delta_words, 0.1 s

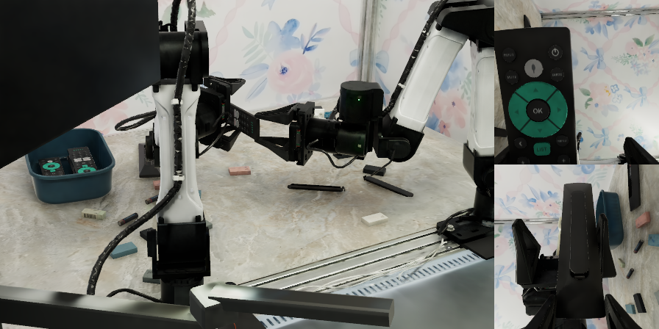R 34 471 1243, -94 1 34, 1 100 0, 43. L -12 452 1312, 65 -3 76, 1 -100 -5, 84. Camera 639, 1 40 92, 100 -1 0

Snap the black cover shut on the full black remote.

R right 4 up 3 away 11 cw 4 tipleft 1 close 11 L left 8 down 14 away 12 tipnear 4 ccw 3 tipright 1 close 1
